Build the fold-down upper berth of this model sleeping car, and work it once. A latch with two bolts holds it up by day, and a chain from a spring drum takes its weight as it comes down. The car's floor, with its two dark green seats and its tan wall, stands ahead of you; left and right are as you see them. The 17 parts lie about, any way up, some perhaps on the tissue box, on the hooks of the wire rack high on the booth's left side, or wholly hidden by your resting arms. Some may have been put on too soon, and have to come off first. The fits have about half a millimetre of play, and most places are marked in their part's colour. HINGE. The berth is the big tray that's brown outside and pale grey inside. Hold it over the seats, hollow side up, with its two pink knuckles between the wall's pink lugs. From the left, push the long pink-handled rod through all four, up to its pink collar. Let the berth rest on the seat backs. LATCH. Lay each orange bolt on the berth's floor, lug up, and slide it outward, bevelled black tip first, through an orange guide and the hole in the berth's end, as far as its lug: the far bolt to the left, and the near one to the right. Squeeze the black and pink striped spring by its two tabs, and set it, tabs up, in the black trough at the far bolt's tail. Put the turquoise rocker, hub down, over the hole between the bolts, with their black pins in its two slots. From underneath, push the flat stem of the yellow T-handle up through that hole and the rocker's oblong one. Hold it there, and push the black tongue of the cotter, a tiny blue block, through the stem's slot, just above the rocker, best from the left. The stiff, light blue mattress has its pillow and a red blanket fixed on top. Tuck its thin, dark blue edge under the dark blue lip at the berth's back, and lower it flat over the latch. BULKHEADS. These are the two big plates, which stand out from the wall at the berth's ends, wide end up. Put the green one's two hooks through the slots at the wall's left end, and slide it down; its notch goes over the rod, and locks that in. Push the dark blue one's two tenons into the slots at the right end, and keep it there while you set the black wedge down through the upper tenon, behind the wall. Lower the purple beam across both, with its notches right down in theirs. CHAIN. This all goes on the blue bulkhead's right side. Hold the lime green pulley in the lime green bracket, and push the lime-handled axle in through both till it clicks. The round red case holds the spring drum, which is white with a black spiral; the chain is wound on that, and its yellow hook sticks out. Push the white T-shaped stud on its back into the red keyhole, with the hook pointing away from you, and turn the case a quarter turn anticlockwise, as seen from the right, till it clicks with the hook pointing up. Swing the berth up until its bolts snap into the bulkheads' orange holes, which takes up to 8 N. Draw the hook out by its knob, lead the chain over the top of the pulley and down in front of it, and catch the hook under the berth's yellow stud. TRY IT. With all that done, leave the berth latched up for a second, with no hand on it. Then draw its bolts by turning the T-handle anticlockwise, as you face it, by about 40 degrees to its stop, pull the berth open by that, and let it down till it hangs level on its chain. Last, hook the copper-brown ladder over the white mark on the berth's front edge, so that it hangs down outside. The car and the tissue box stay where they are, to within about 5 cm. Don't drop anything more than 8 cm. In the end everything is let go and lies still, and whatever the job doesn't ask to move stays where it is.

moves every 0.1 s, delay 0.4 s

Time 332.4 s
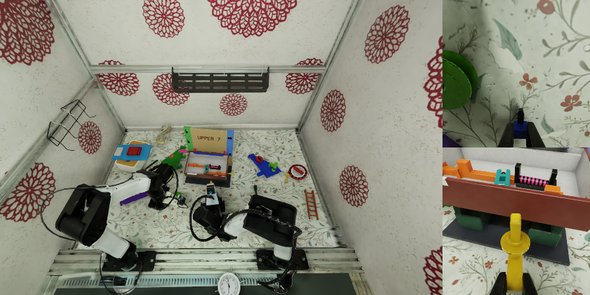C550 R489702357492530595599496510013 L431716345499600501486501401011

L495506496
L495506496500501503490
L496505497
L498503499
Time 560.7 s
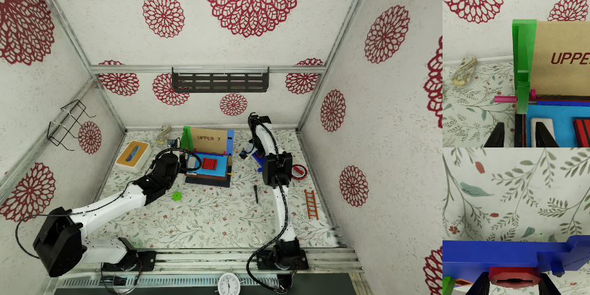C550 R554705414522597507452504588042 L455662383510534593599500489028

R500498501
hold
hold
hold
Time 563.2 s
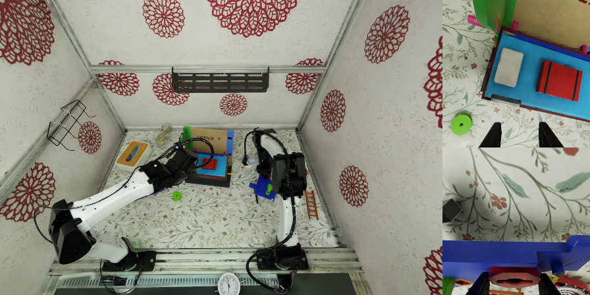C550 R558706381524596484539505592042 L467669366514576563597476509033

R476498466503533504490 L512519466470492493500
R475498467503533504490 L512517467470492493500
R474499467502533504490 L512516468470492492500
R472500467502533504490 L512515470470492492500
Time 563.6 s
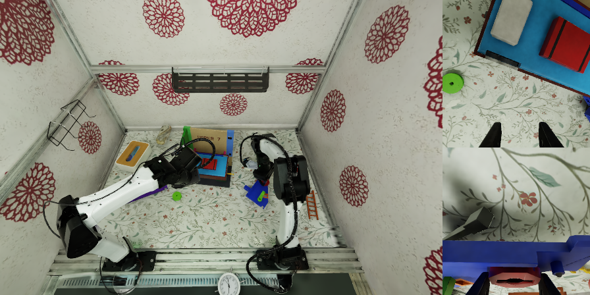C550 R554706371520596480563503578042 L470673356518589543593471522033

R470500467502533505490 L512515471469492492500
R468500467502534505490 L512514474469492493500
R467500467502534505490 L511513476469492493500
R465500467501534505490 L511512478470492492500
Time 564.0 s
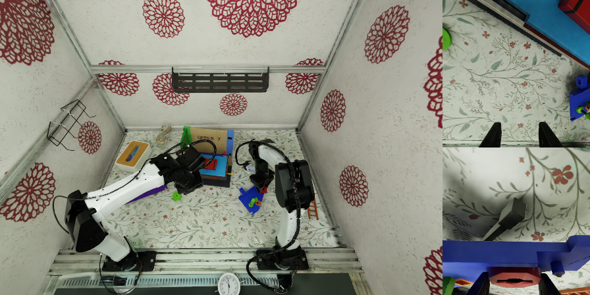C550 R549706361515596477582501558042 L475678348525595520589469535033

R463500467501534505490 L511511479470492492500
R460501468501535505490 L512511482469492492500
R459501468501535506490 L512513484469492493500
R459501470500534506490 L512512489468492493500
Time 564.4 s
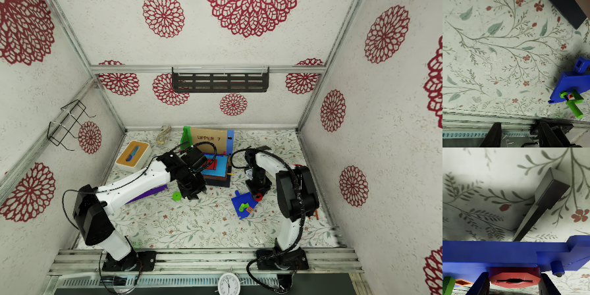C550 R542706350509597476594500533042 L480682341533594496584473548033

R461500474500531506490 L512509493470492492500
R469500482500525506490 L509505495476493494500
R474505486500521506490 L509505497479494495500
R478508488499518505490 L509506498481495495500
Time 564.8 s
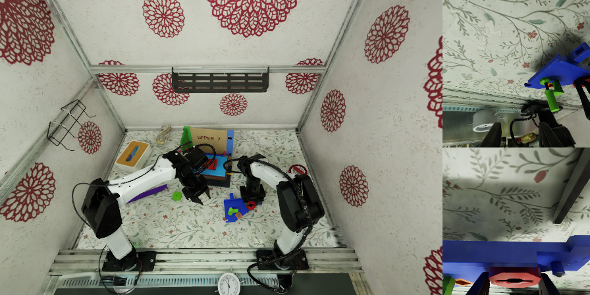C550 R533707340503597476600499507042 L484685337542587476578479559033

R480510489499515505490 L509508501482495496500
R483510493499511506490 L506510499486496498500
R487510496500508506490 L504508498490497499500
R490510498500506505490 L503507497492497499500
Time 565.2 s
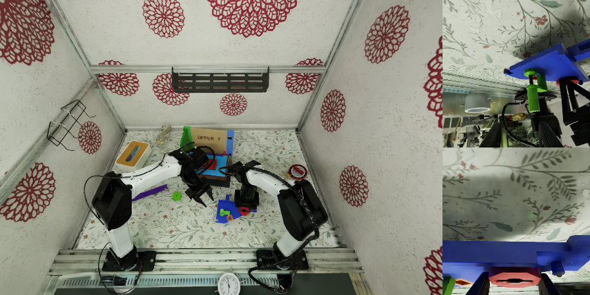C550 R525707335497597477599500487042 L488688337549578462574486566033

R491511498500504505490 L501510495492498501500
R491511497499503505490 L500513493492498502500
R491512496499503505490 L499515492492498503500
R492511496498503504490 L498514492491498503500
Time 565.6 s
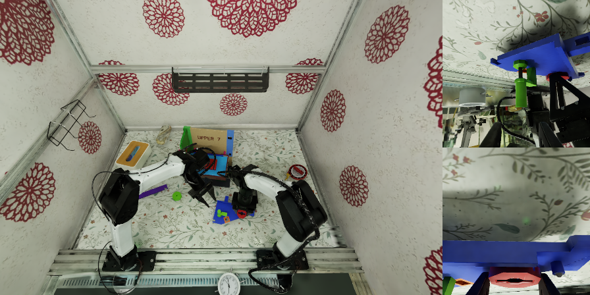C550 R523710333495597478598500479042 L490691337553573457572488568033

R492509496498503504490 L498511493492498503500
R492507496498502504490 L497509493492499503500
R493505495498502504490 L497508492492499503500
R493505494497502504490 L496508491491499504500
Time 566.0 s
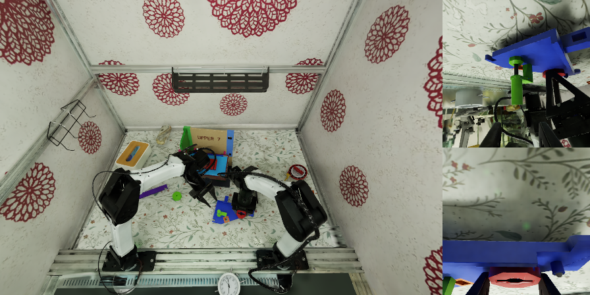C550 R523712334494598479597501478042 L491692338555572458571486569033

R493505494497502504490 L496508491491499504500
R494504495498502503490 L496507492492499504500
R495502497499502503490 L496504493494499503500
R497501499 L497501495497499501500
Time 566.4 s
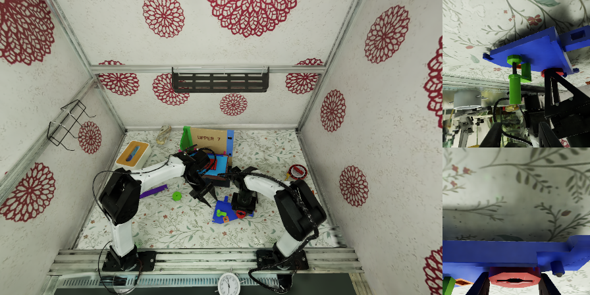C550 R522713334494598480597501477042 L492693338555572458571486569033

L498500497
hold
L501498501
L501497502
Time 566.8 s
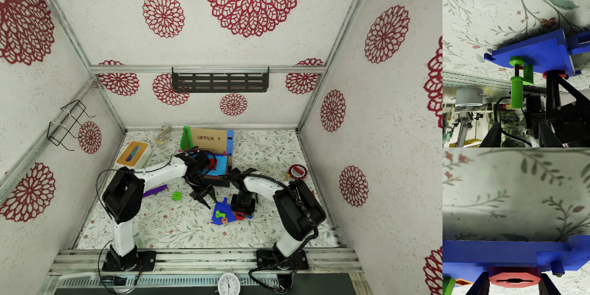C550 R521714332491597478597503476042 L491695336553571454570492571033

L501497502
L501498502
L501498502
L501498502
L501498502
L501498502
L501498502
L501498502
L501498502
L500498501
L500498501
L500498501
hold
R500501500
R500502500
R500504500
R500505501
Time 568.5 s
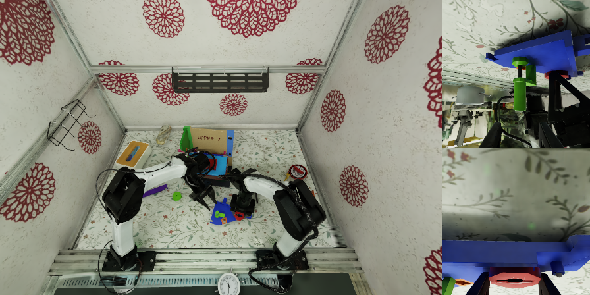C550 R520714332490597478597504475042 L491695336553571453570494571033

R499506502
R499506503
R499508503
R499509503
R500509502
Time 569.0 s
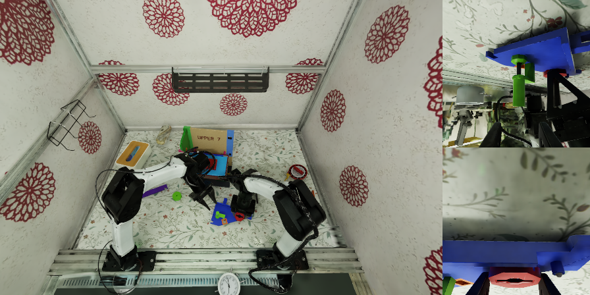C550 R521715332490597477597504475042 L491695336554571454570493571033

R500500500
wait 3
R502503501
R503505501500500498490
R505507500500500497490
R506509500500500496490
R508511500500500495490
R509513499500500494490
R509513499499500494490
R509512499499500495490
R509512499499499495490
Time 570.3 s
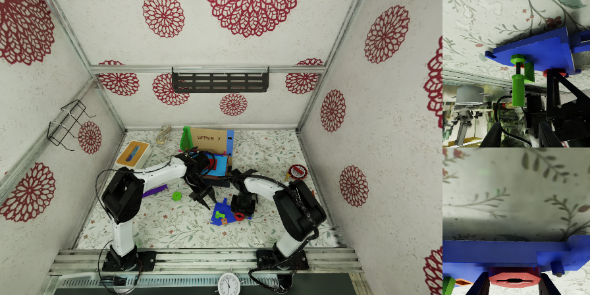C550 R521715332490597478597505475042 L491695336554571454570493571033

R509512499499499495490
R509512498499499495490
R509512498499499495490
R508512498499499495490
R508512498499499495490
R509512498499499495490 L505508497
R509512499499499495490 L508514495501501500500
R509512498499499495490 L509518494
R508512498499499495490 L508522491
R508512498499499495490 L506523492
R509512498499499495490 L505522494499499502500
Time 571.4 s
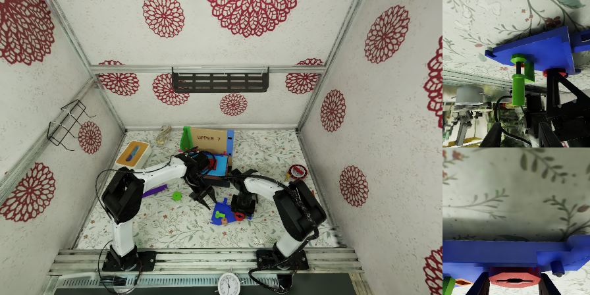C550 R521715332490597478597504474042 L491695336554571454570492571033

R509512498499499495490 L504520495498499503500
R509512498499499495490 L503520495498499503500
R508512498499499495490 L503521494498499503500
R509512498499499495490 L502524493497499504500
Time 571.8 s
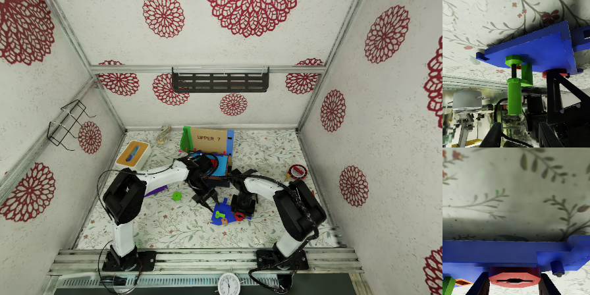C550 R521715332490597478597504474042 L494697334555570455571489569033

R509512498499499495490 L501524492497499504500
R509512498499499495490 L500521494497499504500
R508512498499499495490 L499519495497499504500
R508512498499499495490 L498517497497499504500
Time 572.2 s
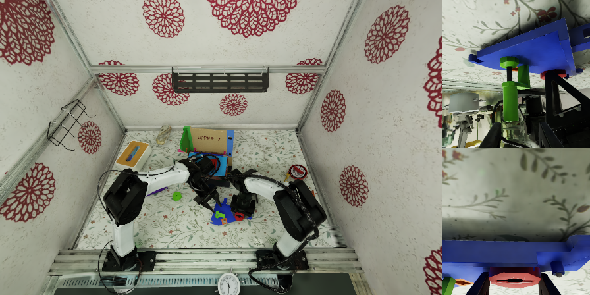C550 R521715332490597478597504474042 L496699334556570456571488569033

R509512498499499495490 L498518496497499504500
R509512499499499495490 L497517496497499504500
R509512498499499495490 L497517496497499504500
R508512498499499495490 L497515496497500504500
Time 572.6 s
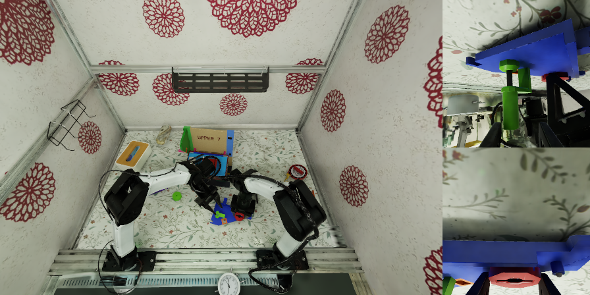C550 R521715332490597478597504474042 L497700333556570456571488570033

R508512498499499495490 L498509497498500503500
R509512498499499495490 L500503499
R509512499499499495490
R509512498499499495490
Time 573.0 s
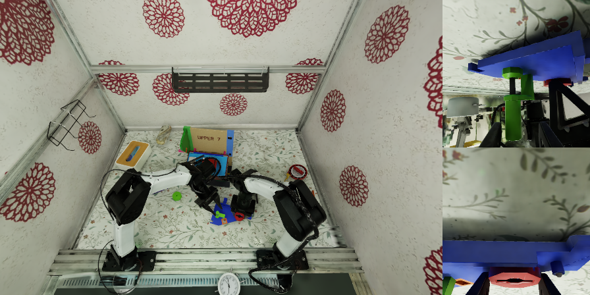C550 R521715332490597478597504474042 L496703333554571455571490570033

R508512498499499495490
R509512498499499495490 L500499500500500499467
R509512498499499495490 L500499500500500499467
R508512498499499495490 L501499501501500499486
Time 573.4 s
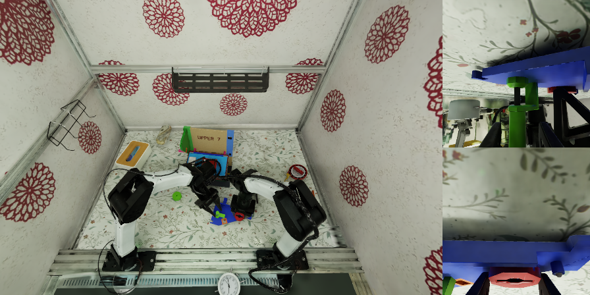C550 R521715332490597478597504474042 L496704332553571454571492570033

R508512498499499495490 L501499501501500499487
R508512498499499495490 L501499501501500499487
R509512498499499495490
R509512498499499495490
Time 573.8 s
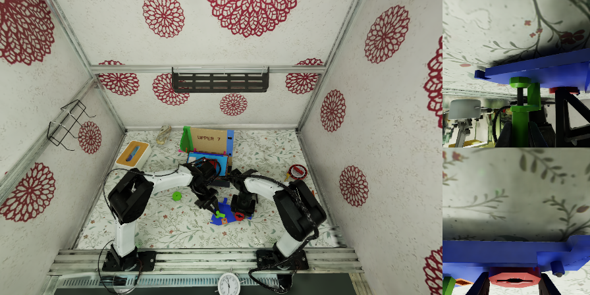C550 R521715332490597478596504474042 L496705332553571454571493570014

R509512498499499495490
R508512498499499495490
R508512498499499495490
R508512498499499495490
R509512498499499495490
R509512498499499495490
R509512498499499495490 L500496500
R509512498499499495490 L500494500
R509512498499499495490 L500492499
R508512498499499495490 L500489499
R508512498499499495490 L501487499
R508512498499499495490 L501484499
R509512498499499495490 L501483499
R509512498499499495490 L501481499
R509512498499499495490 L501481499
R509512498499499495490 L501481499
R509512498499499495490 L501483499
R509512498499499495490 L501485500
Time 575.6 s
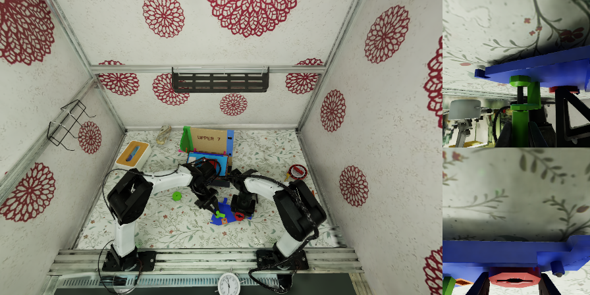C550 R521715332490597478596504474042 L496704332553572454571493570014

R508512498499499495490 L501489500
R508512498499499495490 L501493500
R508512498499499495490 L501497500
R509512498499499495490 L501498501
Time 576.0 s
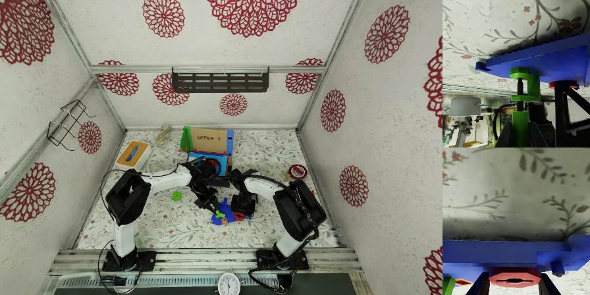C550 R521715332490597478596504474042 L496702331553572455571493570014

R509512498499499495490
R509512498499499495490
R508512498499499495490
R508512498499499495490
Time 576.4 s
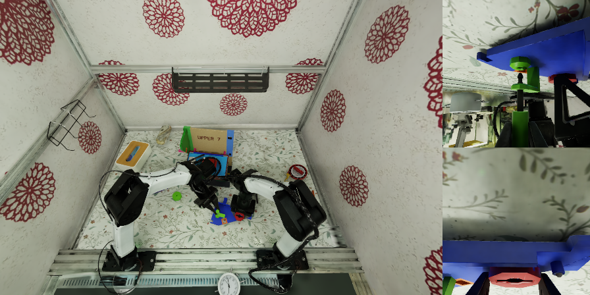C550 R521715332490597478596504474042 L496700331553572454571493570014

R509512498499499495490 L501496500
R509512498499499495490 L501492499
R509512498499499495490 L501488499
R508512498499499495490 L501486499
R509512498499499495490 L501482498
R509512498499498495490 L501478497
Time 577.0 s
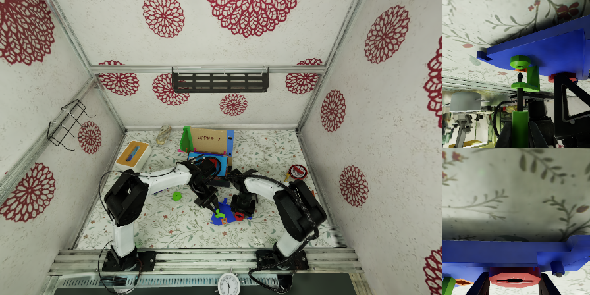C550 R521715332490597478596504474042 L496699331553572454571493570014

R509512498499499495490 L500484497
R508512498499498495490 L498493495
R508512498499498495490 L497502494497500502490
R509512498499498495490 L497504494497500503490
